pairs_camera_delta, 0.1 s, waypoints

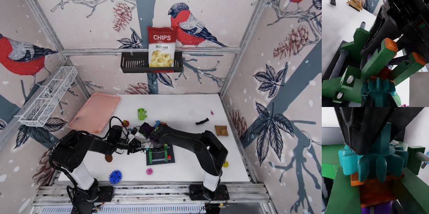R -21 234 846, -2 43 90, -11 -90 43, 36. L -104 241 840, 97 19 15, 8 35 -93, 18. Camera 881, -1 -64 -77

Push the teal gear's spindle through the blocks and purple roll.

R: position x=+0 y=-4 z=-10 rotation rx=-0.1 ry=-0.5 rz=+0.0 grip=+12 | L: position x=+4 y=-1 z=+1 rotation rx=-0.1 ry=+0.2 rz=-0.2 grip=+13
